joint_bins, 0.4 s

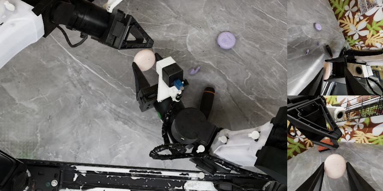R joints 63 101 24 77 34 7, 256 13 164, 87 49 1, 49 -86 -15, 49. L joints -26 94 76 -43 54 -9, 283 24 217, -9 -85 -52, -47 -43 77, 49. Camera -6 5 803, 29 2 -96, 6 -100 0

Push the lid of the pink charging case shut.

131 104 134 46 125 149 104 122 140 154 114 104 146 158
